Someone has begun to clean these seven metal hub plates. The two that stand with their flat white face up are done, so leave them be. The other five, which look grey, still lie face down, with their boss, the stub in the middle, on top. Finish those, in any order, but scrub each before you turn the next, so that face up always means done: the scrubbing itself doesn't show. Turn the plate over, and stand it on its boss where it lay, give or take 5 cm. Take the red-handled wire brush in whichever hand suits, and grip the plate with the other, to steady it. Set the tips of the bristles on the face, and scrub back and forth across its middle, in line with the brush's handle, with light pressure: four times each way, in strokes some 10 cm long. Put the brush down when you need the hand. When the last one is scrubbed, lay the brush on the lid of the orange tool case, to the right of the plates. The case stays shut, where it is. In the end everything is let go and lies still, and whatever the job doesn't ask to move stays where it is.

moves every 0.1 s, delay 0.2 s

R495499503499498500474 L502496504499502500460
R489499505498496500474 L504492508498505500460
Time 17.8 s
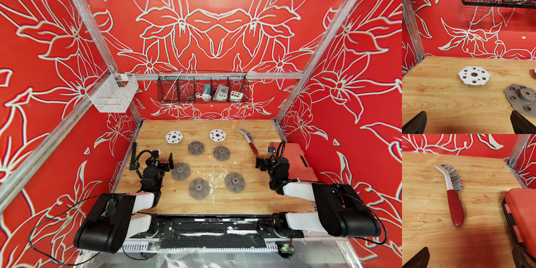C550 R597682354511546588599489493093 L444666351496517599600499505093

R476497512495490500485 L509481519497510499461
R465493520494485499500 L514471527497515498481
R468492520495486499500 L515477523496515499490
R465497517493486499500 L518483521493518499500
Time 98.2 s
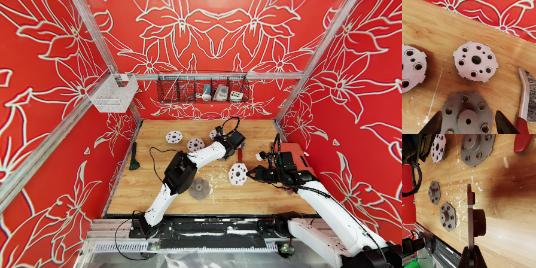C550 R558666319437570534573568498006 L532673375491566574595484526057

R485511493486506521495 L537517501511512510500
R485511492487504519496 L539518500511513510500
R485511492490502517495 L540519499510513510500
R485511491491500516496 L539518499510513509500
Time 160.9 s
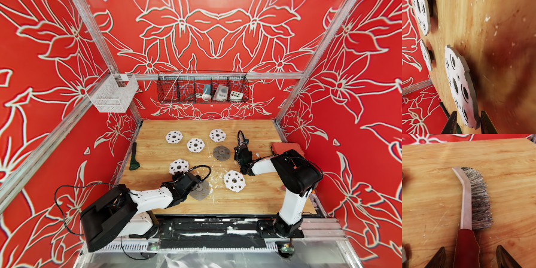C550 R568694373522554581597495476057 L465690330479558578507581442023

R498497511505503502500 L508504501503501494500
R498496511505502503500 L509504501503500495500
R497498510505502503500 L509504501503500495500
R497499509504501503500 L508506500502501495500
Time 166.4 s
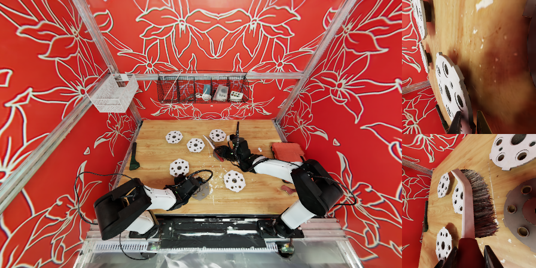C550 R519671358435554554567574506030 L467694329481556581511583445014

R446474476489476522490
R447473475489476522490
R448474474489475522490
R449475473488475521490
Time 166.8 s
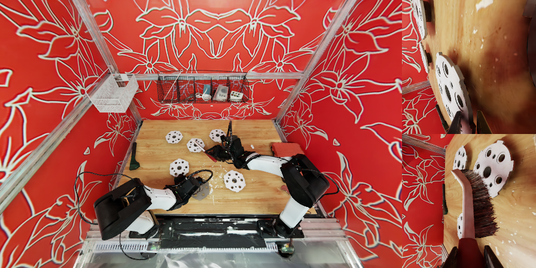C550 R506670354419548534552585504030 L467694329481556581511583445014

R449477473488474519490
R451478472488473517490
R452478471487472516490
R454479469487472515490
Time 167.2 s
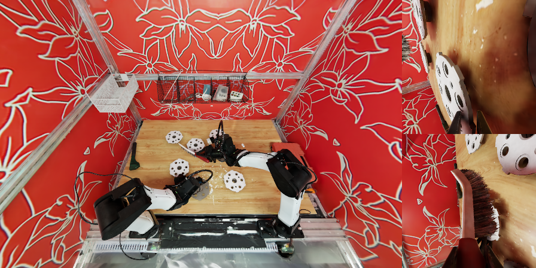C550 R491669349408538512538592498030 L467694329481556581511583445014

R458483469487473514490
R465487470488475513490
R476487475491480511490
R486492480495484509490
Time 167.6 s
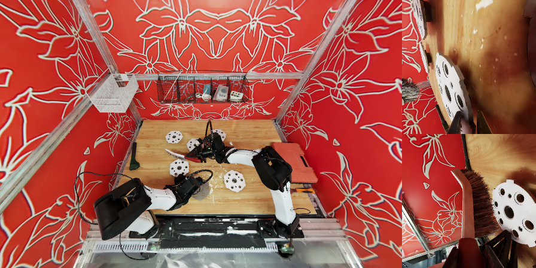C550 R477668345405528488529595490030 L467694329481556581511583445014

R492494484498488508490
R493496487500490508490
R493497487501490507490
R494493488502491507490
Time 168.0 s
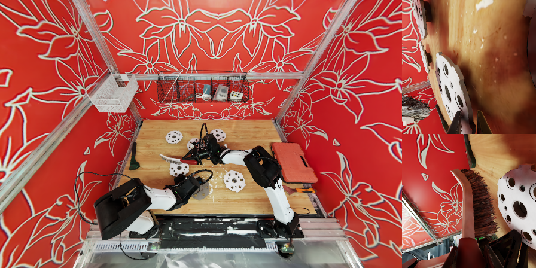C550 R473671342405522477526595484030 L467694329481556581511583445014

R495490488503492506490
R497490489503493506490
R497493490503493506490
R497496490503493506490
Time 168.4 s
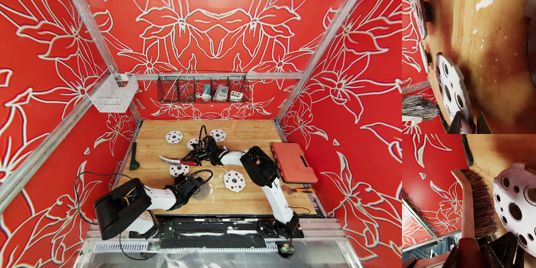C550 R472674341405521475525595483030 L467694329481556581511583445014

R498499489503493505490
R498496489503493505490
R498491489503493505490
R498490489503493505490
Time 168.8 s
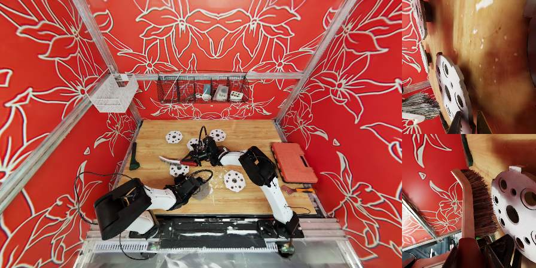C550 R472676341405520475524595483030 L467694329481556581511583445014

R499490489503493504490
R499490489503493504490
R499490489502493504490
R498491490502494504490
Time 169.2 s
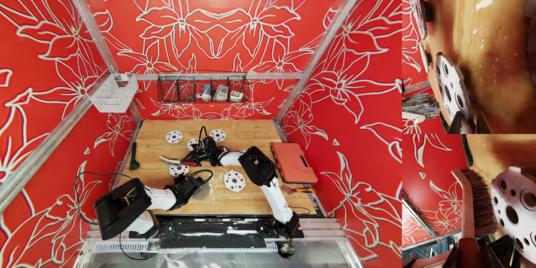C550 R472676341405519474524596484030 L467694329481556581511583445014

R498492493503496503490
R499493497503498503490
R500495500
R500496502
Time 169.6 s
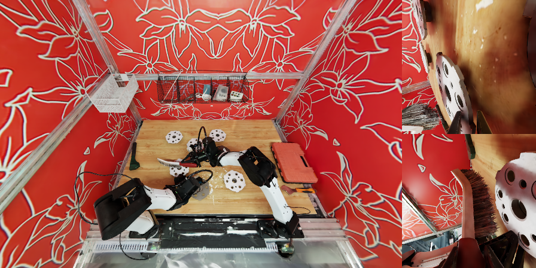C550 R472674338406517469523596485030 L467694329481556581511583445014

R500497502
R501498502
R501499502
R501499502
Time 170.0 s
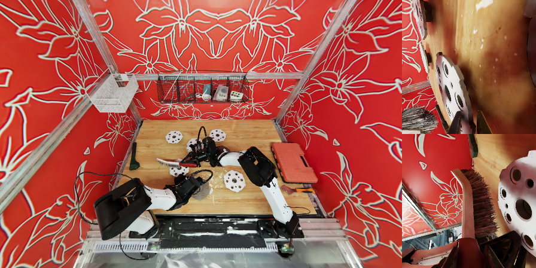C550 R471674338406516469521597487030 L467694329481556581511583445014

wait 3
R500502501
R500505502
R500512503
R500518503
R500520503
R500524502
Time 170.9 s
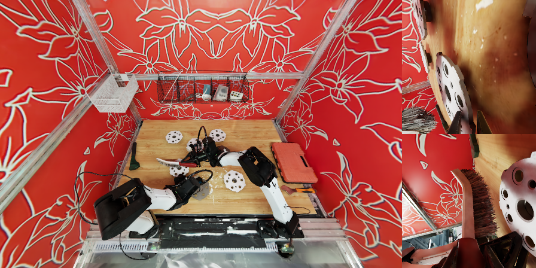C550 R471673338406516469520597488030 L467694329481556581511583445014

R500523502
R500521502
R500520503
R500517503
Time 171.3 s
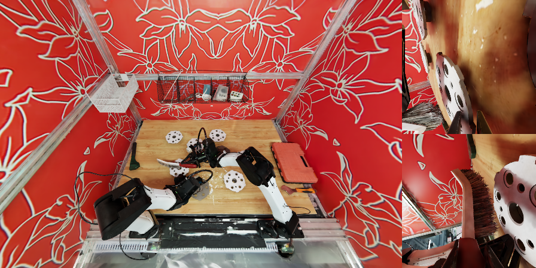C550 R471677338406516469520597488030 L467694329481556581511583445014

R500517503
R501517503
R501516503
R501516503
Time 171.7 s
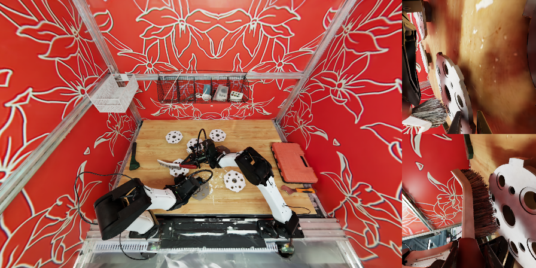C550 R471679339406516469520597488030 L467694329481556581511583445014

R501516502498500498490
R501515502497500498490
R502515502497500497490
R502515502497500497490
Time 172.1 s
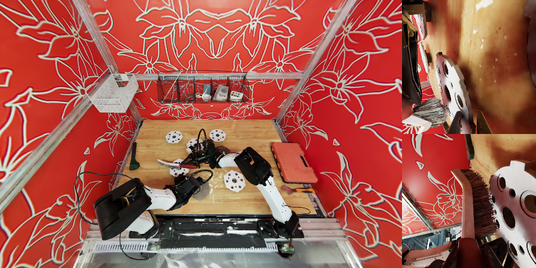C550 R471679339406515469519598489030 L467694329481556581511583445014

R502515501497501497490
R502514501497501497490
R502514500496502496490
R502513500496502496490
